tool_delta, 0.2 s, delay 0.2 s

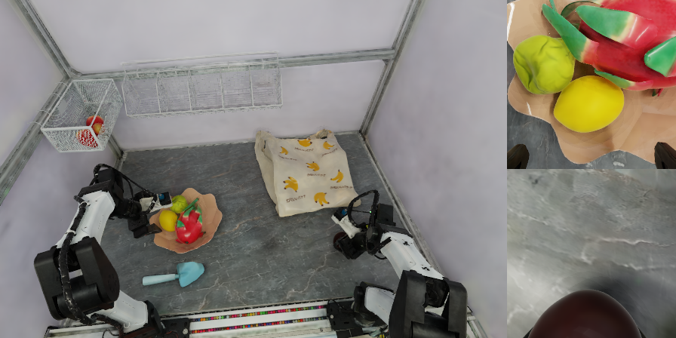R 277 845 356, -34 87 35, 82 9 57, 52. L -350 754 415, 31 91 28, 32 18 -93, 95. Camera 873, -2 78 63, 100 3 0

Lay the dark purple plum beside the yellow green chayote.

R501501496499500500523 L499496550502496496501
